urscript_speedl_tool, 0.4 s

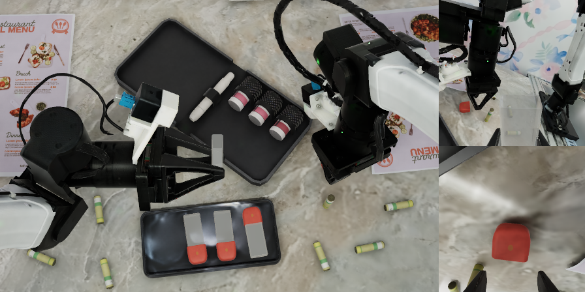R 190 813 275, 1 98 -21, 89 9 44, 42. L -5 670 233, 100 1 -1, 0 -43 -90, 25. Camera 850, 0 93 36, 100 0 0

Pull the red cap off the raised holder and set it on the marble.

speedl(in_tool([-0.091, -0.017, -0.017, 0.67, 0.68, -0.68]), a=5) # right
rq_move(179) # right
speedl(in_tool([0.000, 0.000, 0.000, 0.00, 0.00, 0.00]), a=5) # left
rq_move(255) # left
